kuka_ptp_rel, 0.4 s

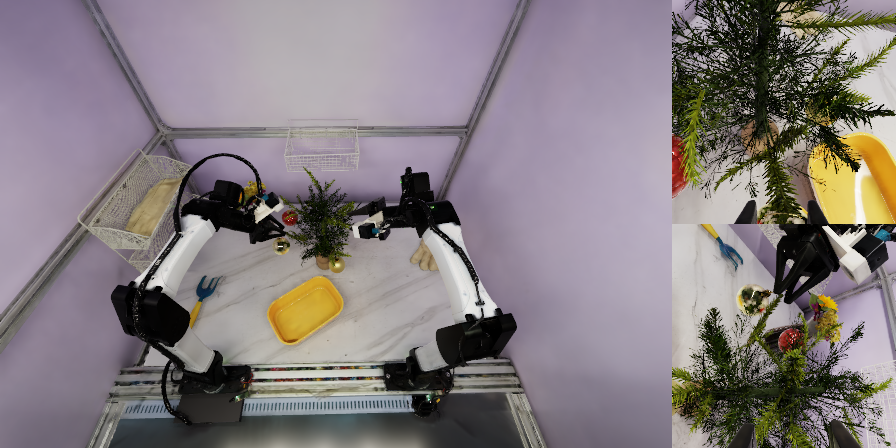R joints 8 85 97 -58 -56 -101, 315 -110 375, 25 88 -41, 58 21 79, 36. L joints -12 96 97 -60 48 44, 353 107 290, 18 -79 -59, -95 -29 9, 23. Camera -130 -55 899, 64 -1 -77, -2 -100 0

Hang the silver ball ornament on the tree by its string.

R: PTP_REL {A1 0.00, A2 0.00, A3 0.00, A4 0.02, A5 0.00, A6 0.14}
R: GRIP(36.2)
L: PTP_REL {A1 -0.74, A2 1.70, A3 -0.28, A4 0.65, A5 -0.01, A6 -0.08}
L: GRIP(19.3)
